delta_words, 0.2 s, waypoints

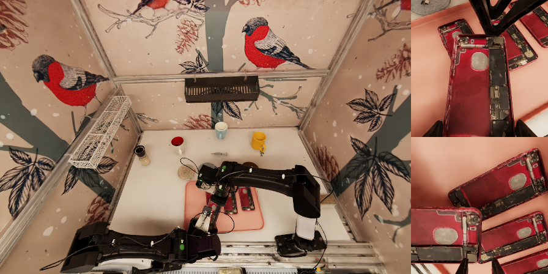R 33 763 303, -6 100 2, 40 0 92, 21. L -27 782 206, 28 70 66, 92 0 -40, 66. Camera 863, -3 74 67, 100 4 0

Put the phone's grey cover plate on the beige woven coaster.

R left 3 down 5 near 7 cw 1 open 1 L close 41
